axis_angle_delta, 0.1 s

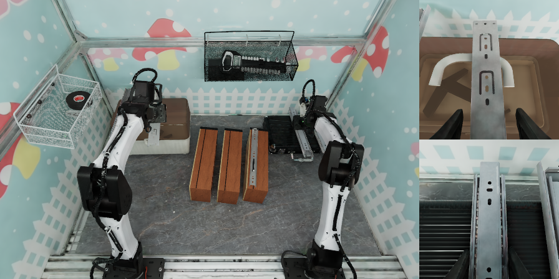R 615 -385 81, 63 1 -78, 2 -100 0, 41. L 509 269 245, 70 3 -71, 4 -100 0, 58. Camera -127 57 873, 63 -1 -78, 0 -100 1

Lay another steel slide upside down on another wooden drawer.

right position: -0.5 0.3 3.0; rotation: 0.40 -0.92 0.00 1.9; gripper: 0.0
left position: -2.6 -0.2 1.2; rotation: 0.01 0.95 -0.31 1.6; gripper: 5.7
